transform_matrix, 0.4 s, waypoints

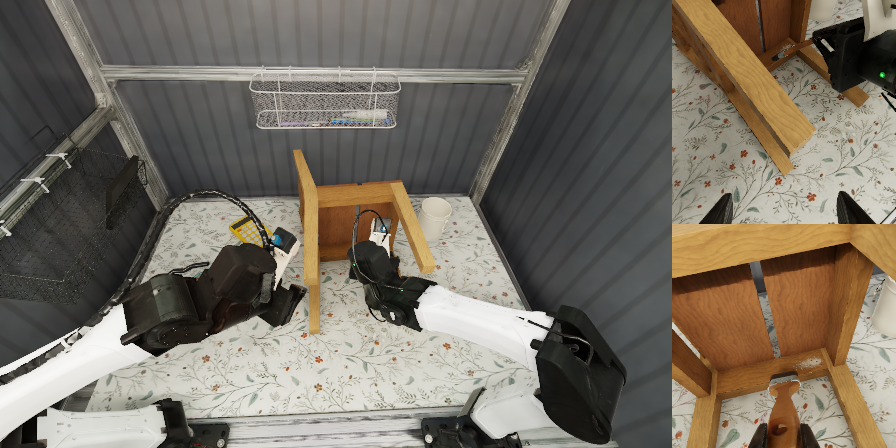R 354 -110 206, 92 -3 -40, -8 -99 -10, 18. L 205 69 291, 63 -43 -64, -56 -83 0, 58. Camera -121 -5 805, 68 -3 -73, -2 -100 2
right matrix: 0.391 -0.079 0.917 0.354 -0.127 -0.991 -0.032 -0.110 0.911 -0.104 -0.398 0.206; gripper: 0.018
left matrix: 0.530 -0.565 0.632 0.205 -0.361 -0.825 -0.434 0.069 0.767 0.002 -0.641 0.291; gripper: 0.058

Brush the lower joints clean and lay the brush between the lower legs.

right matrix: 0.323 -0.304 0.896 0.384 -0.214 -0.946 -0.244 -0.129 0.922 -0.113 -0.371 0.197; gripper: 0.000
left matrix: 0.530 -0.565 0.632 0.205 -0.362 -0.825 -0.433 0.069 0.767 0.001 -0.642 0.291
